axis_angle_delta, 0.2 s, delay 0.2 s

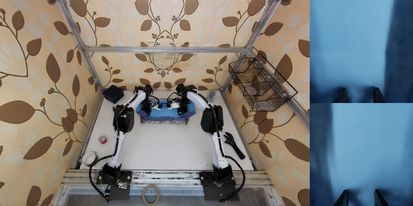R 436 -122 70, -1 12 -99, 100 -4 -2, 31. L 445 117 57, 0 -15 -99, -100 3 -1, 31. Camera -134 60 880, 63 1 -77, 1 -100 0

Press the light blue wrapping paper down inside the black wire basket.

right position: 0.4 -0.1 -3.1; rotation: -0.70 -0.59 0.40 1.6; gripper: 3.1
left position: 0.1 0.0 -2.2; rotation: 1.00 -0.07 0.06 2.6; gripper: 3.1
